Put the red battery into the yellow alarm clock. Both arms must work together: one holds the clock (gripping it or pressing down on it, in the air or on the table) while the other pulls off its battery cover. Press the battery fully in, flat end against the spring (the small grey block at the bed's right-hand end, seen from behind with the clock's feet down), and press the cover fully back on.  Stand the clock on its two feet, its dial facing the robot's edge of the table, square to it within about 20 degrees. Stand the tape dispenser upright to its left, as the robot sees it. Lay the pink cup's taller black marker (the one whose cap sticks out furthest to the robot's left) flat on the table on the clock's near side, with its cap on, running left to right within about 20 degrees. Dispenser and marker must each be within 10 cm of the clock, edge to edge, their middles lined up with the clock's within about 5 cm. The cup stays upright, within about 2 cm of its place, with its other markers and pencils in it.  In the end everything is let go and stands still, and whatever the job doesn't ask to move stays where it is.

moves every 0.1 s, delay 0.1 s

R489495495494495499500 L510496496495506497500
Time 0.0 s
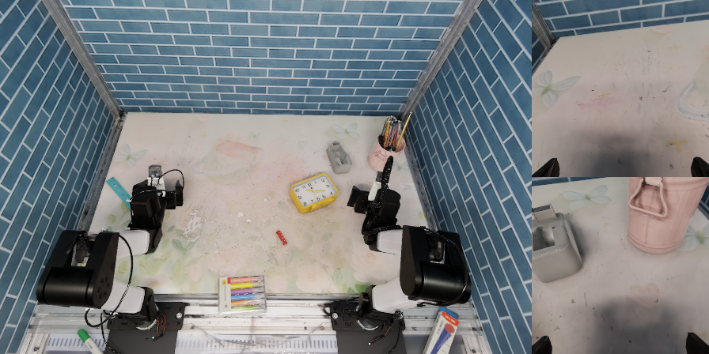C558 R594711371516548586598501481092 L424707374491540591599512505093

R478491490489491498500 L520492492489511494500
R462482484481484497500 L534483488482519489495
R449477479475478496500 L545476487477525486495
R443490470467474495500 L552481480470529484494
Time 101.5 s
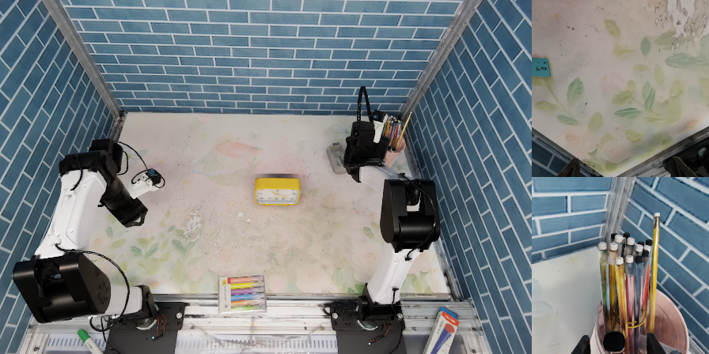C558 R605689409567533567575473439037 L415688335500600499576500435063

R502510506
R502510504
R502506502
hold
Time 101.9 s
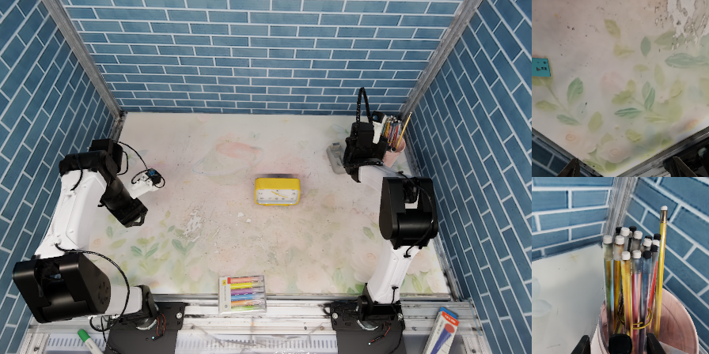C558 R605692410566533567575473440037 L415688335500600499576500435063

hold
hold
hold
hold
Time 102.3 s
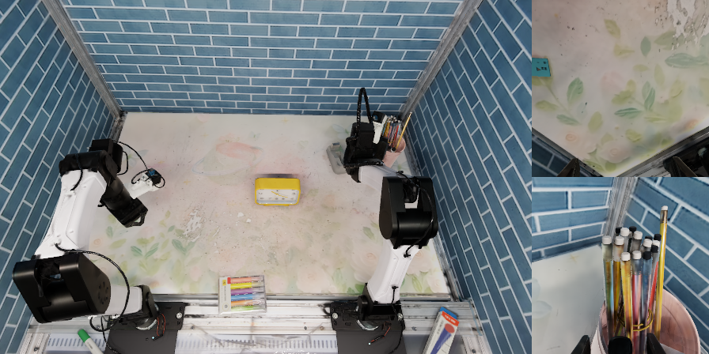C558 R605691411566533567575473439037 L415688335500600499576500435063

R500500500500500500495
R500500500500500500495
R500500500500500500494
R500500500500500500494
R500500500500500500494
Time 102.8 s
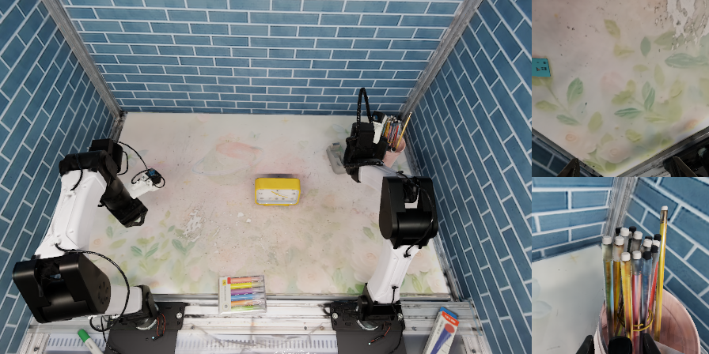C558 R605691411566533567575473439029 L415688335500600499576499435063

R500500500500500500494
R500500500500500500494
R500500500500500500494
R500500500500500500494
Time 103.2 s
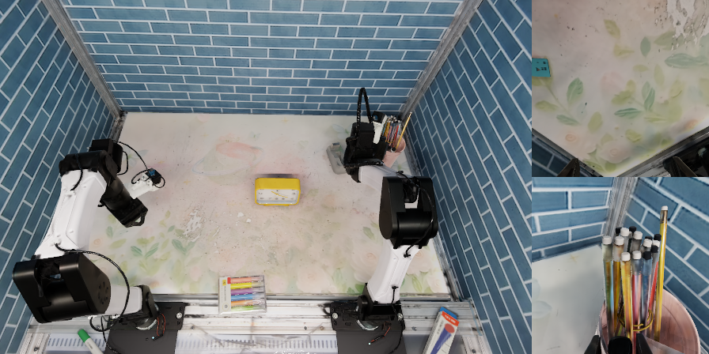C558 R605691411566533567575473439020 L415688335500600499576499435063

R500500500500500500494
R500500500500500500494
R499500500500500500494
R499500500500500500494
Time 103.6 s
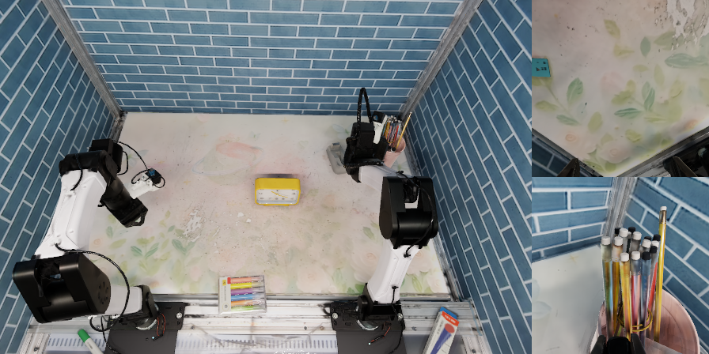C558 R605691411566533567575473439015 L415688335500600499576499435063

R499500500500500500495
R499500500500500500507
hold
hold
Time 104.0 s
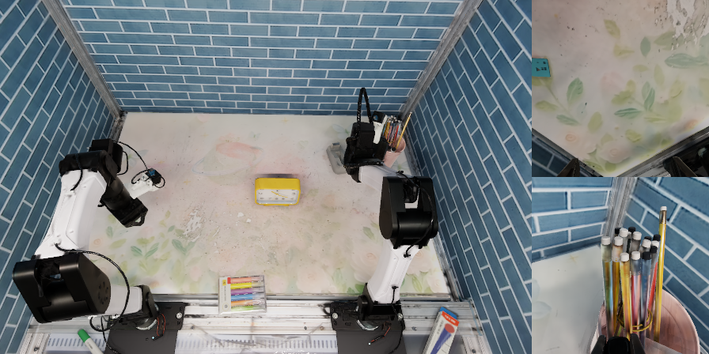C558 R605691411566533567575473439015 L415688335500600499576499435063

R498493501
R496486501
R495478501
R495471500
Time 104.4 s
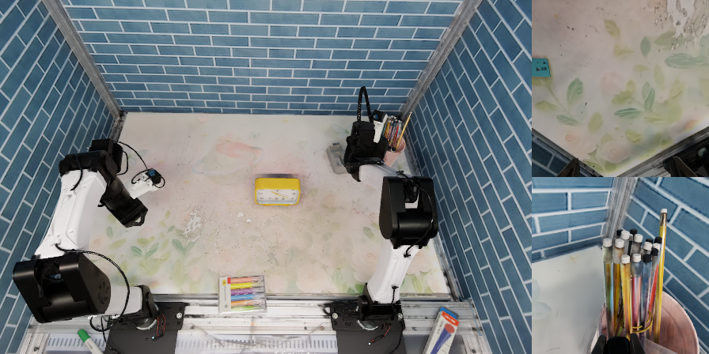C558 R605690411566534567575472440015 L415688335500600499576499435063

R491460500
R487449499
R485440497503501500500
R485438495504502501500
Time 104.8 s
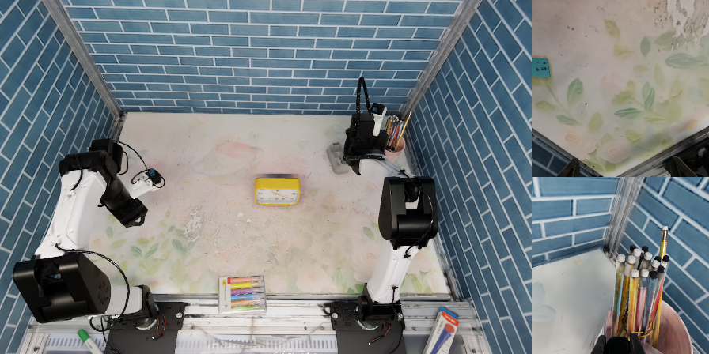C558 R602682413566535567575471441015 L415688335500600499576499435063

R486440493503502501500
R487444491502503501500
R488451489
R490456488
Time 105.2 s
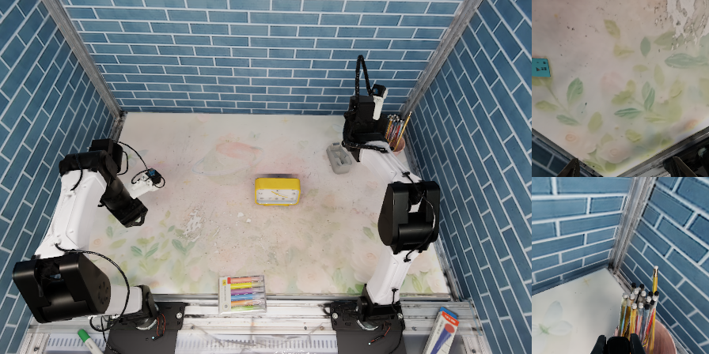C558 R598667416565533568576473440015 L415688335500600499576499435063

R494469487
R498479487
R501488487
R502488488
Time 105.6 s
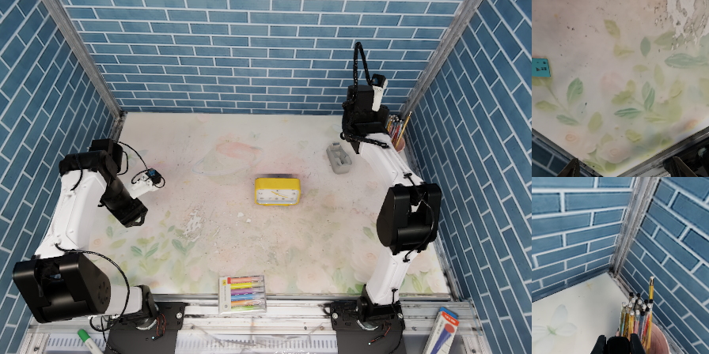C558 R596662415566534567575472441015 L415688335500600499576499435063

R501486489502502500500
R501485491503502500500
R500488494503501500500
R500496497
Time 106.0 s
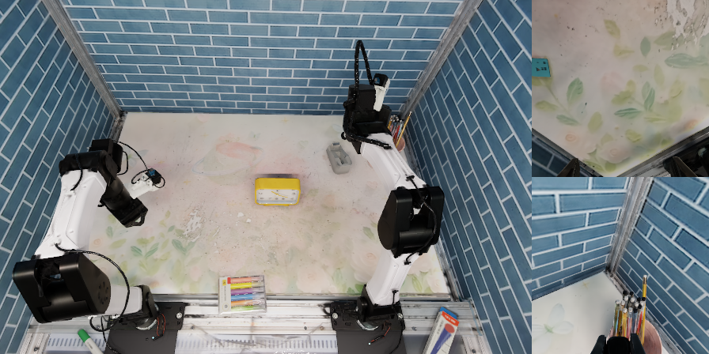C558 R596658413567533567574474439015 L415688335500600499576499435063

R499504500
R499507501
R499507501
R500507501
